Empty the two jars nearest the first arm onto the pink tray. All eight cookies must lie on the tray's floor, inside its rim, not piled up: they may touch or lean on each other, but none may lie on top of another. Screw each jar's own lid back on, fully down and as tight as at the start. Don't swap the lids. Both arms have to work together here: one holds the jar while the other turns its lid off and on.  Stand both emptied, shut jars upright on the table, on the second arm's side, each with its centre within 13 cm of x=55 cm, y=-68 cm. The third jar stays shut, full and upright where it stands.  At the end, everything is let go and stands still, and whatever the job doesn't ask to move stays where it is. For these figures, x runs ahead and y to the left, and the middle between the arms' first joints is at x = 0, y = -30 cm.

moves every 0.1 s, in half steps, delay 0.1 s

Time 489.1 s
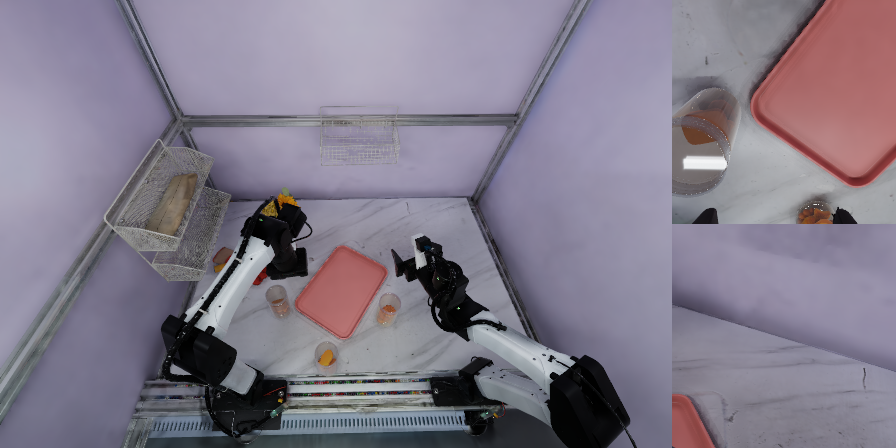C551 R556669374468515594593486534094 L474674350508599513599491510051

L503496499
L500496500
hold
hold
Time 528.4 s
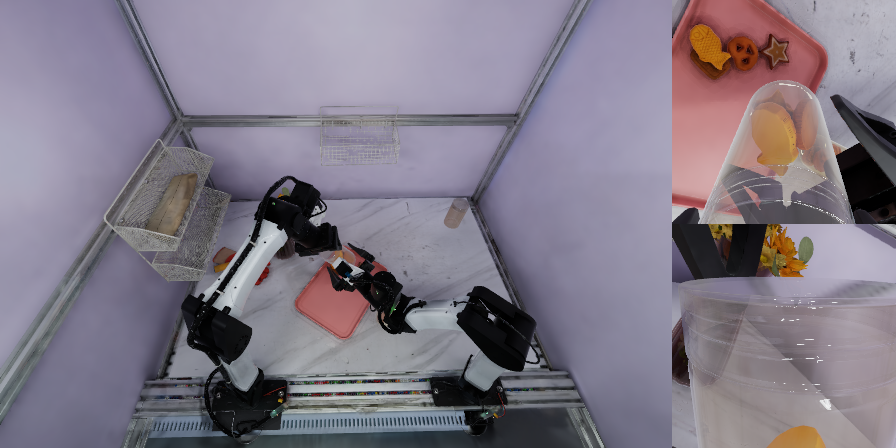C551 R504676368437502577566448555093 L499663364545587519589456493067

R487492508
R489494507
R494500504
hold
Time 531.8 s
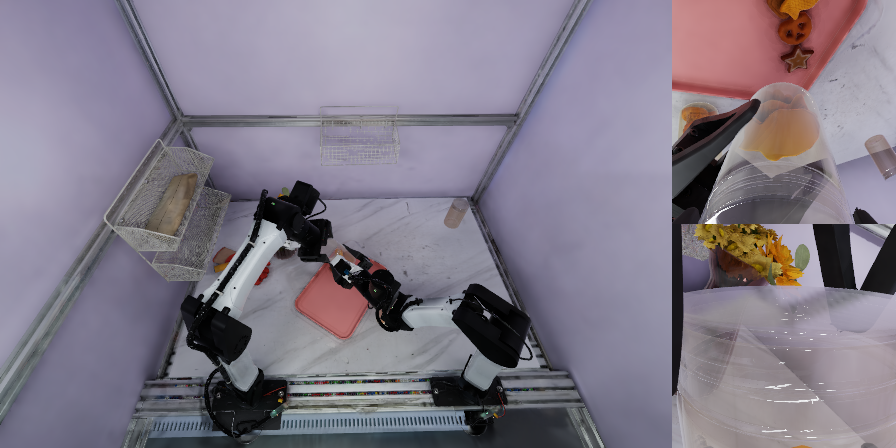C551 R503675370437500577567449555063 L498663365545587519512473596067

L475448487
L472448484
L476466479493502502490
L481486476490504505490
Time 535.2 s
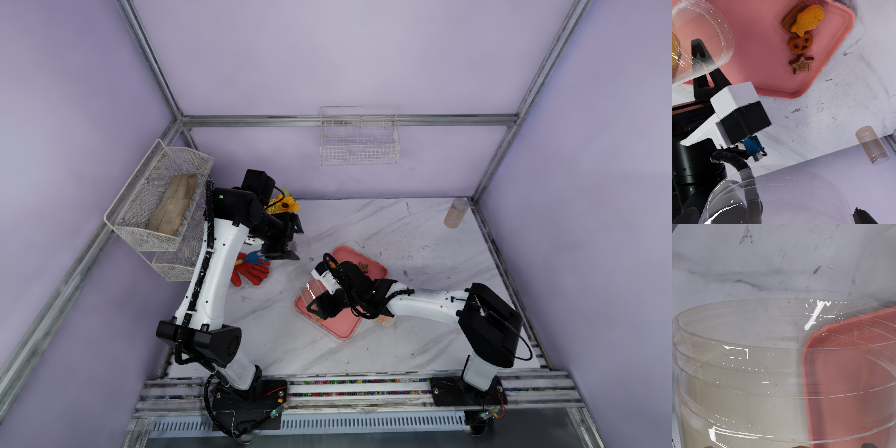C551 R485701339425566510555553564063 L479648357547586520510472596067

R471526479401566491490
R465520490405568495490
R470514494415560494490
R476512496424552493490
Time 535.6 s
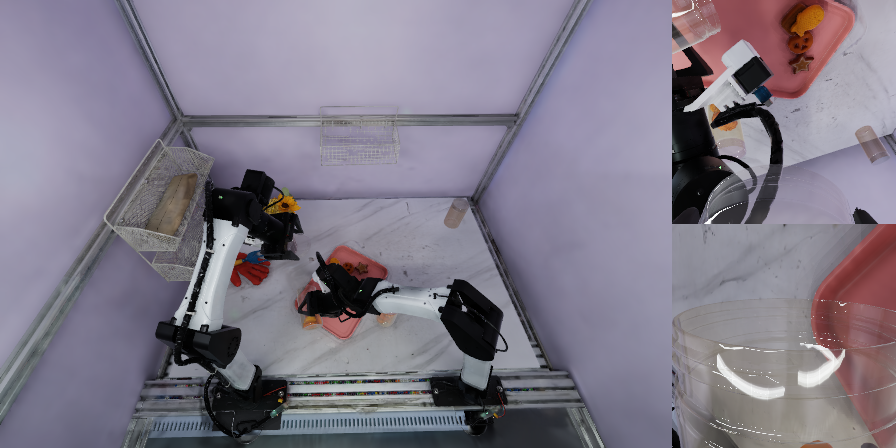C551 R480705336428569501569571516063 L479648357547586520510472596067

R483508500431542491490
R487504508436536491490
R495504515436534489490
R502506518437532487490
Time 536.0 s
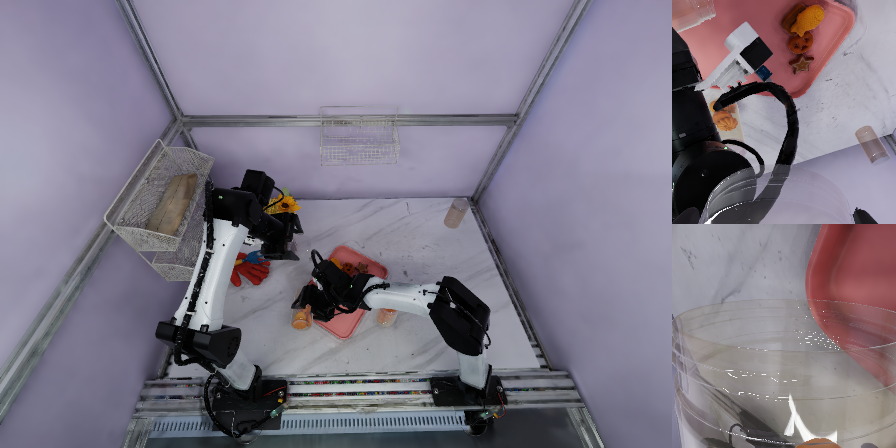C551 R475705337428569495568570478063 L479648357547586520510472596067

R524508521442532484490
R542508521446530484490
R554508516452526486490
R558502516460524488490
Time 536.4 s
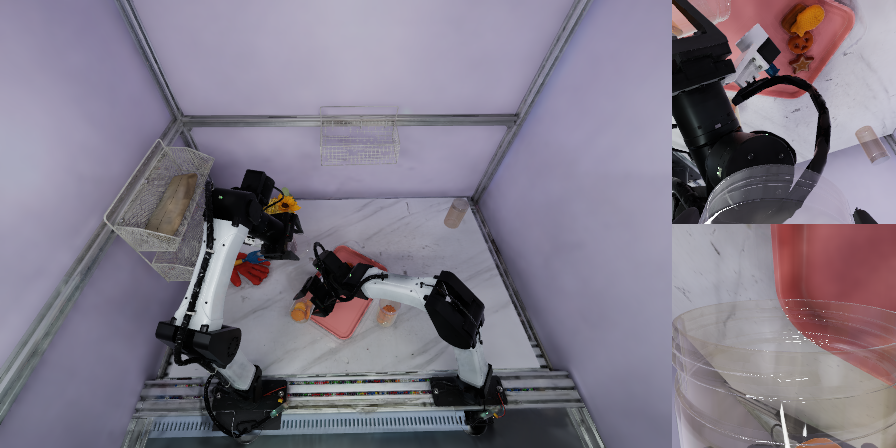C551 R477705341429569489564559451063 L479648357547586520510472596067

R559498514465522490490
R563496509468520489490
R565488508469520491490
R563478507471520492490
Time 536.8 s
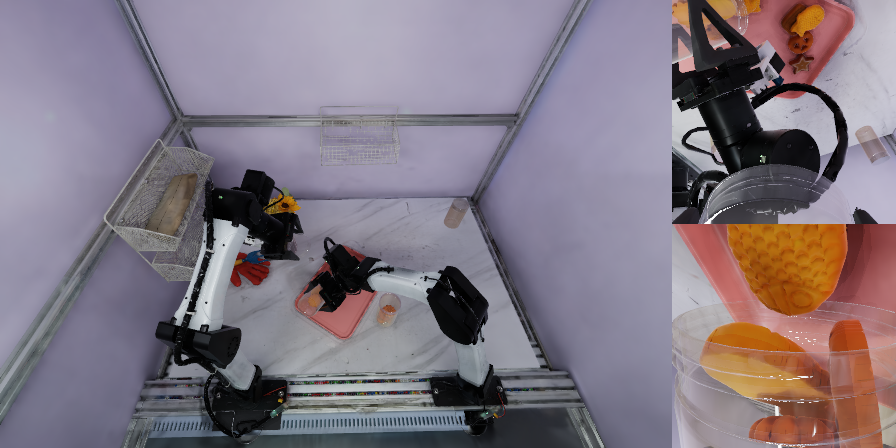C551 R484707346430570488559547434063 L479648357547586520510472596067

R565478508473520493490
R564482505471520492490
R566486504471518492490
R566488504469518491490
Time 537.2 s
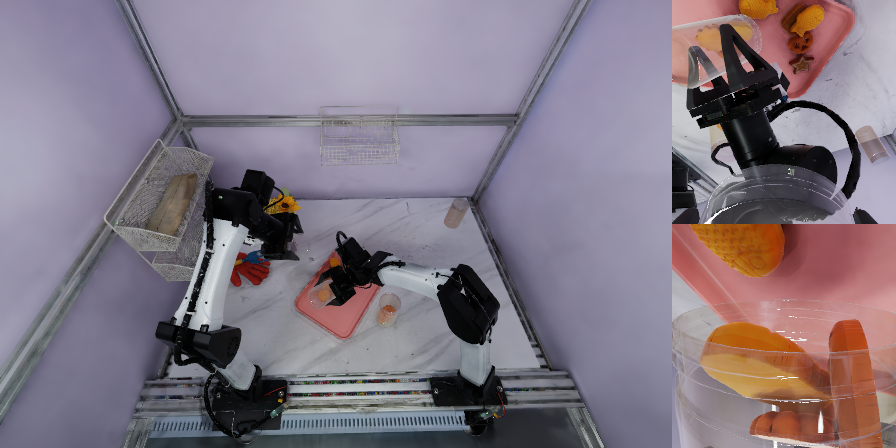C551 R492705350430570488551539423063 L479648357547586520510472596067

R567488502471518492490
R565486501471518492490
R558460486489500496490
R547436474506482500490
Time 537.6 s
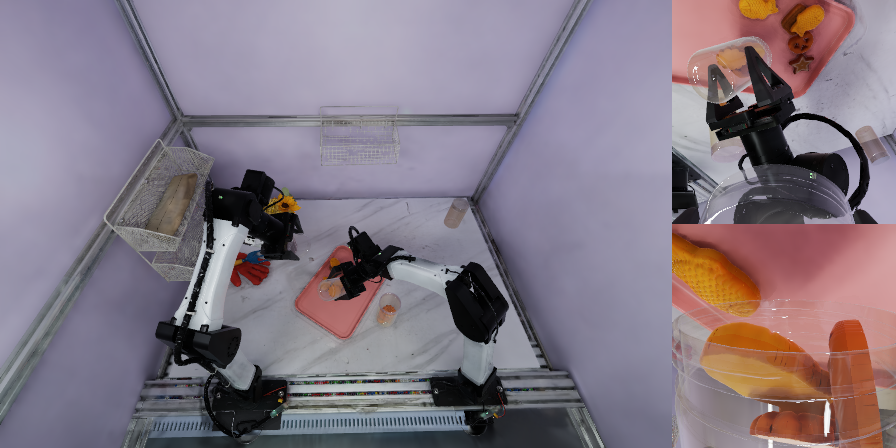C551 R500704354430570489543530415063 L479648357547586520510472596067

R534420469533464509490
R524414474552454516490
R516426495576452524490
R514446509590452527490
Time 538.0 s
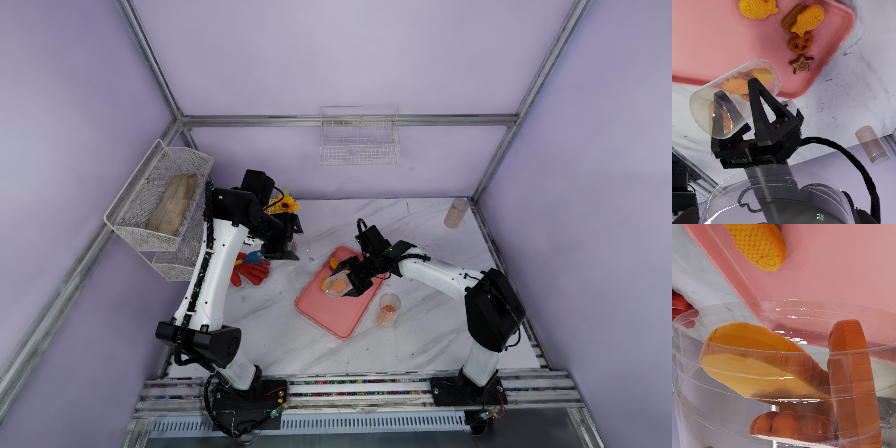C551 R503693352427568492551546428063 L479648357547586520510472596067

R512464527607458526490
R506464549622464525490
R502460562637472520490
R498450573647478515490
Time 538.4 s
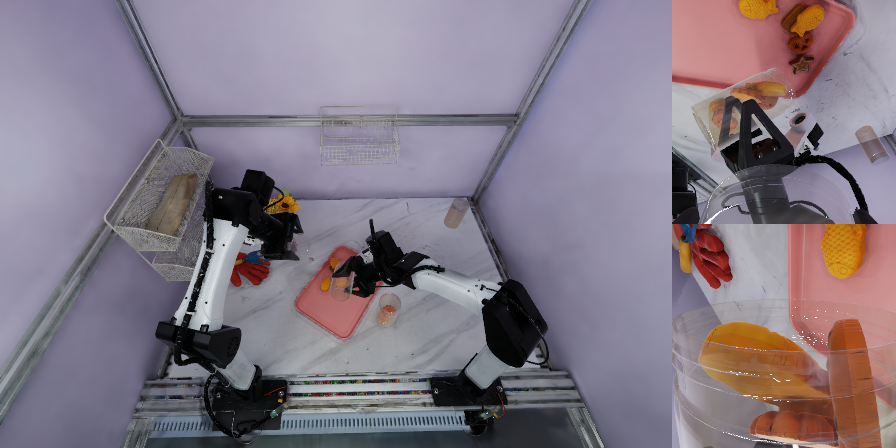C551 R505690353420559505555577468063 L479648357547586520510472596067

R496442579653486504490
R495440581654494496490
R497436577654500483490
R499434571653506472490
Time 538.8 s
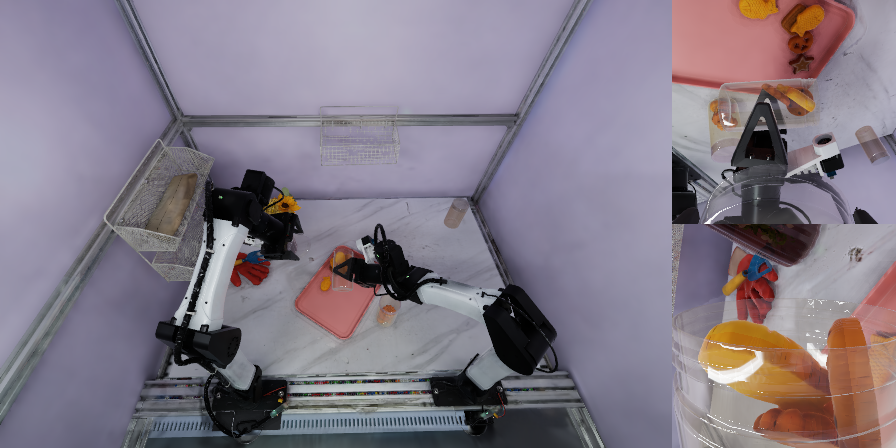C551 R505689362417545533554580526063 L479648357547586520510472596067

R501434570651512461490
R504440567647518453490
R507454560633524446490 L516506508497500501490
R512466553619526444490 L533510514497500503490
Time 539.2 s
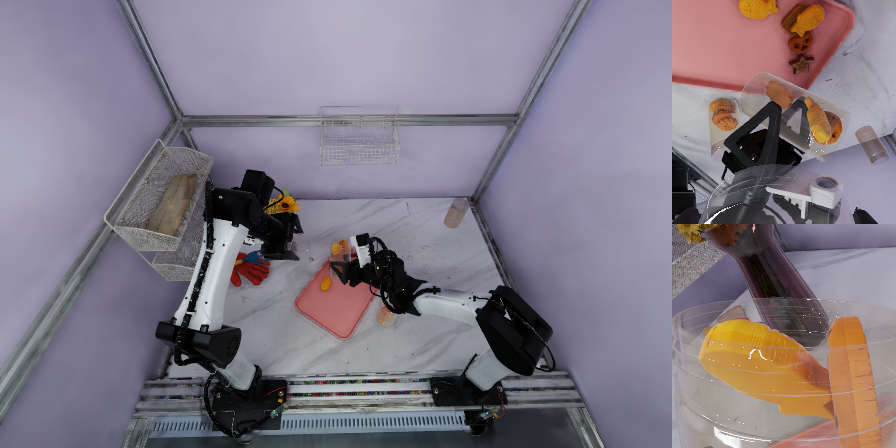C551 R503682369423526558564536568063 L479648357547586520510472596067

R510468531607524442490 L557516524
R511464517600522443490 L578516531
R507466498587516450490 L565506533506494500490
R503470491575512454490 L546498533509490499490
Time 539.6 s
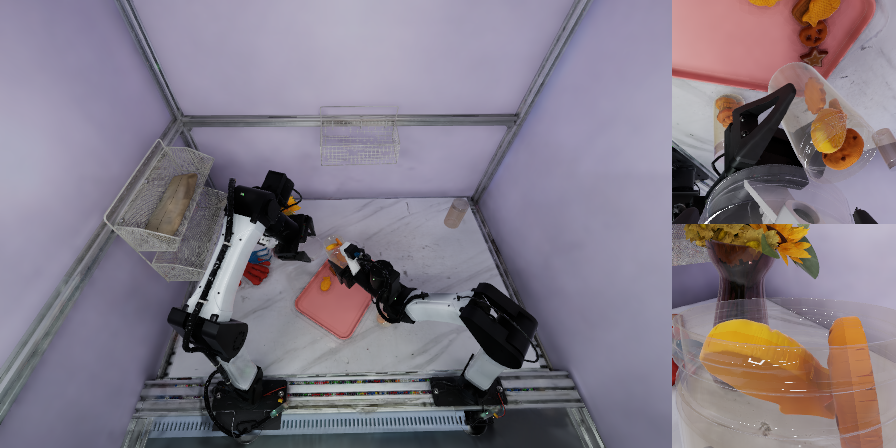C551 R503678371432511572571483569063 L489653358546588513515478596067

R506478494557510464490 L520490528509490499490
R505484498541510474490 L507486522509490499490
R508492503525508483490 L502486518508492501490
R507500504515506488490 L504486514508494501490
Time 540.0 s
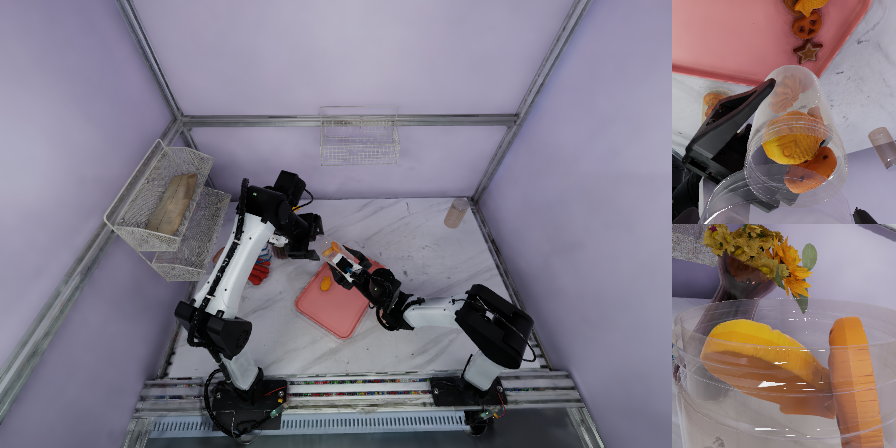C551 R502675369434501575567455559063 L492654361546587515513477596067

R506506506507506492490 L502486511508496501490
R506508506504506493490 L504488512507496498490
R504508506504506495490 L503490510506496500490
R504508506502504494490 L502494505
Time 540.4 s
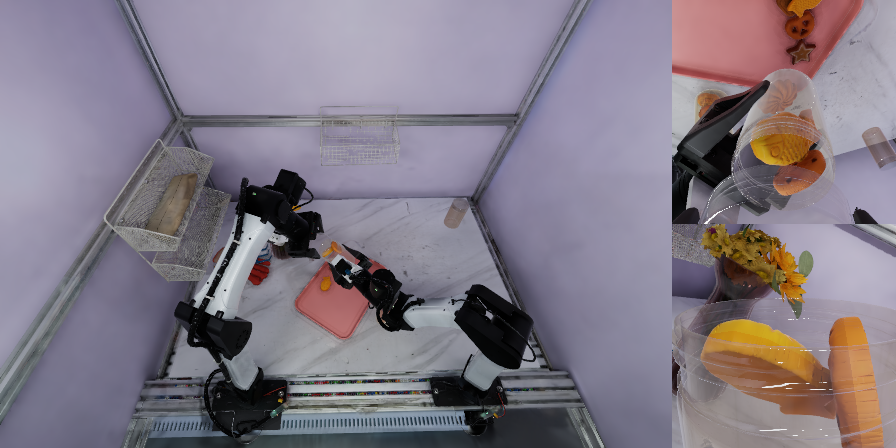C551 R503674369435499576566451556063 L492653362546587517511475596067

R503508503 L501494503
R501506503
R502506501
R502506501
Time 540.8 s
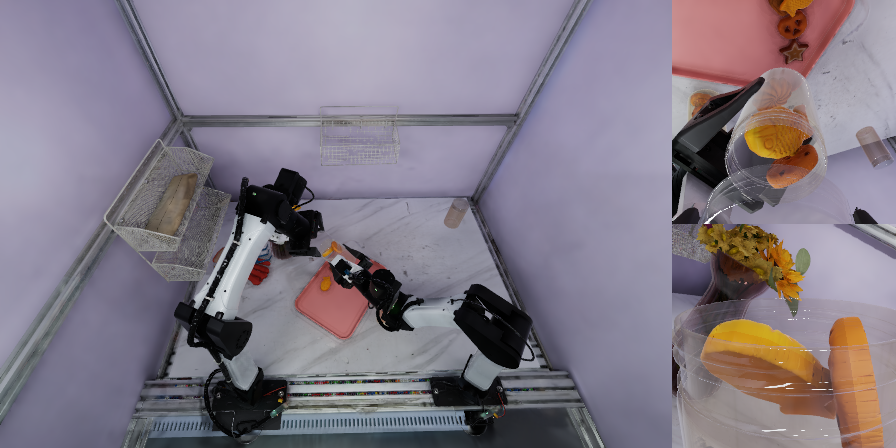C551 R503674369436499577566449555063 L493652362545587519510473596067

R500506500
R500504500
R500504500
R500504500
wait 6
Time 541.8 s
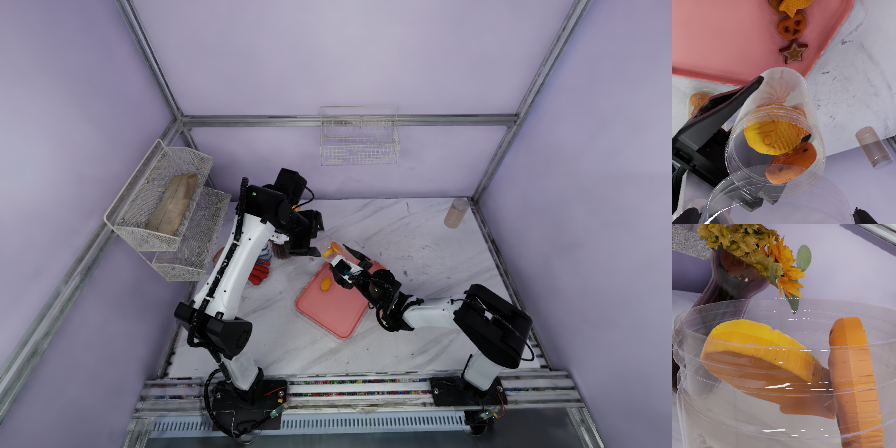C551 R503675369436500577566449555063 L493652362545587520510473596067

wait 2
L498506499502504507490
L499510497506506515490
L495518496512512532490
L492522497520520547490
L487520500526524560490
L477516505532526566490
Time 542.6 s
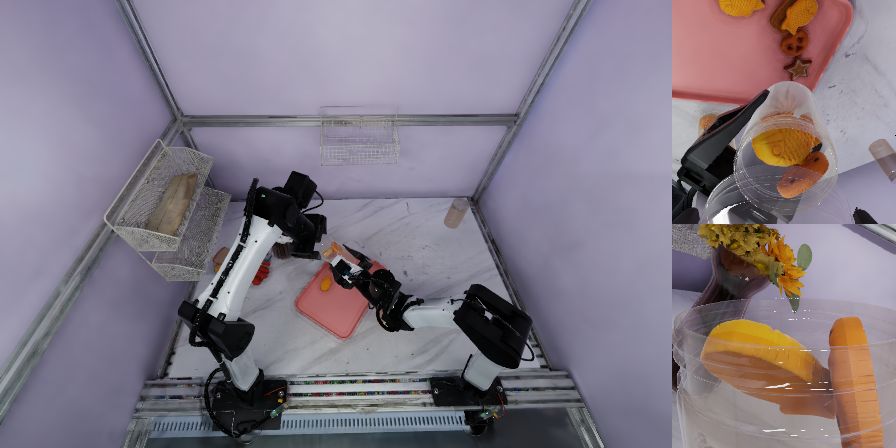C551 R503675369436500577566449555063 L494654361534591522521470593067

L471506509535526569490
L466498512537526572490
L466488514538526574490
L468480514540526575490
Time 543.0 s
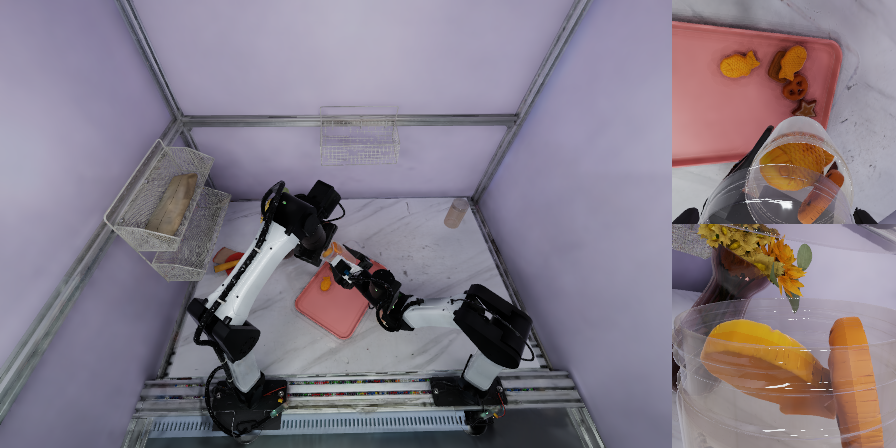C551 R503675369436500577566449555063 L493656360510594533544466583067

L473480516536524567490
L479484518532520560490
L483498519521510543490
L487512519513504530490
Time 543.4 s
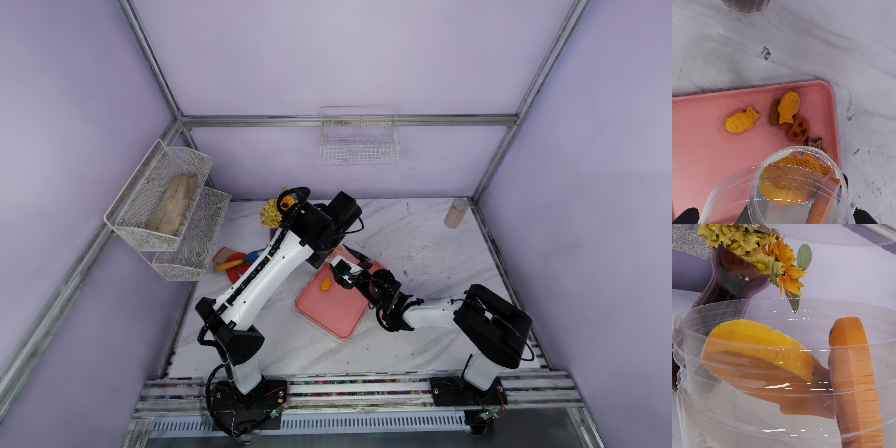C551 R503675369436500577566449555063 L493653361490587548563469571067

L490516516508502520490
L494512513506502513490
L496506511506502508490
R500490500 L497500509506502506490
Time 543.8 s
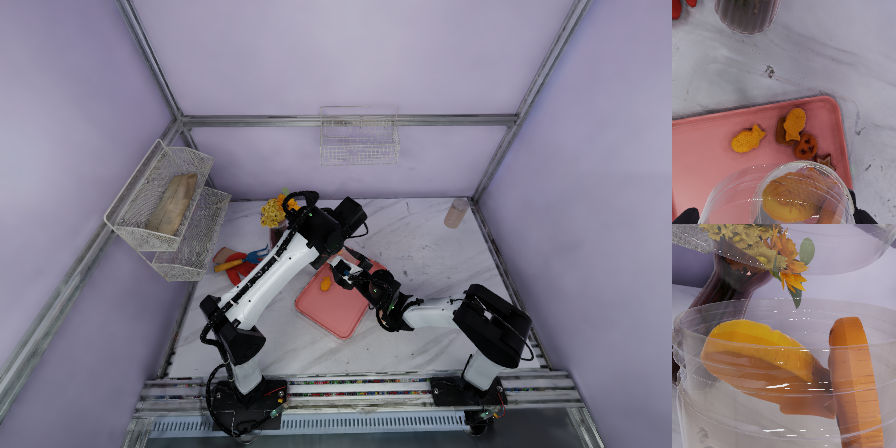C551 R503676370436502577565448555063 L492656362484585550566472569067

R499490502 L496500507506500508490
R500488500 L494502506504500508490
R500488500 L492502506504500508490
R500490500 L492502504502500507490
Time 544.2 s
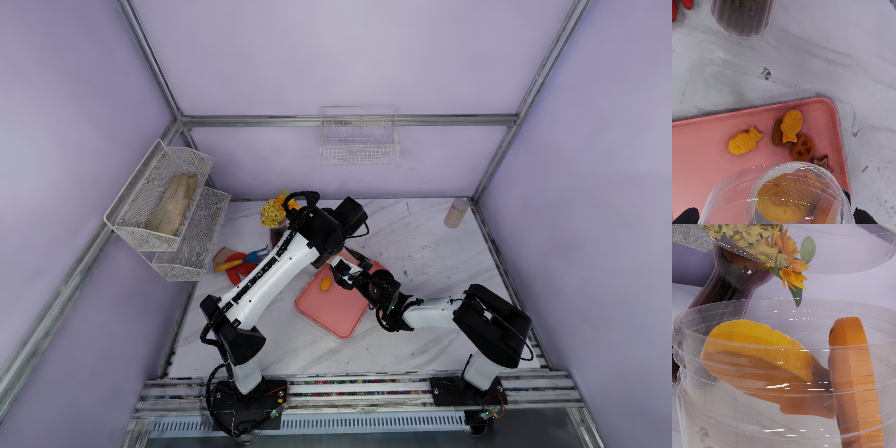C551 R503676370436502577565448555063 L493655363484584551567471569067

R500488500 L495502502
R498486499504500506490
R498486499
R498488499
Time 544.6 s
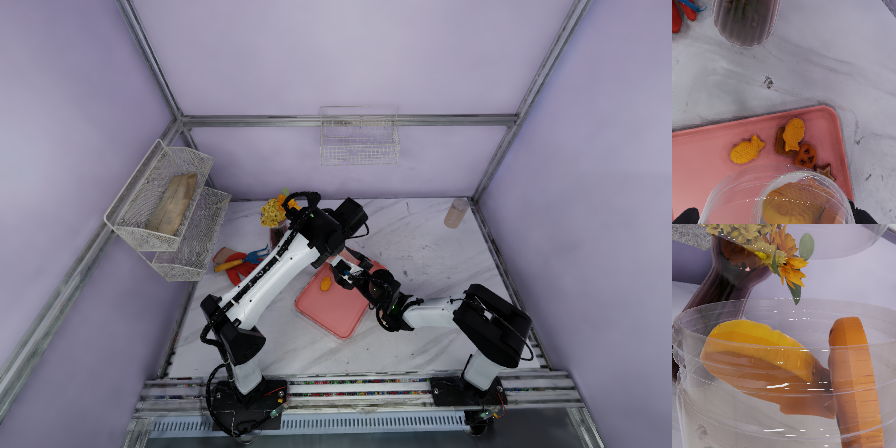C551 R504677370437502578566448555063 L491655363481583552567472569067

R496488499 L503504499
R496490499 L503504497
R497490497 L503504497
R497490497 L503504497
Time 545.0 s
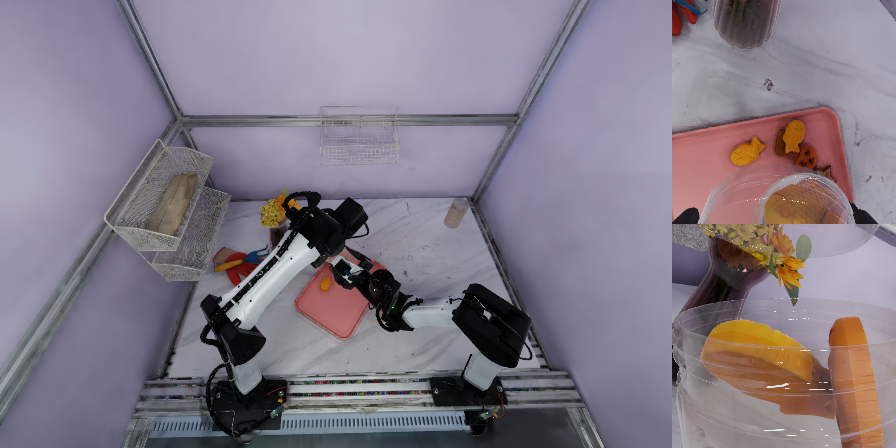C551 R504676370437502578566449554063 L491655364480583553567472569067

R497492497 L503504497
R497492497 L503504497
R497492497 L504506499
R497490497 L506508500
R497490497 L510514501
R497490497 L514520503
R495488496 L517520506
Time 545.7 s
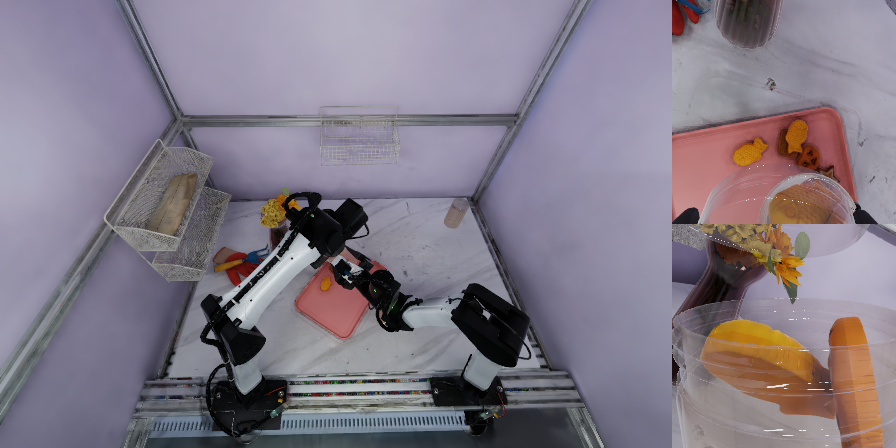C551 R504677370438502578567448554063 L491656363480583552568474569067

R495484496 L520518509
R493482496503496503490 L521514512504500493490
R493482496503494503490 L521512513504500493490
R492480493503494503490 L521508518505498491490
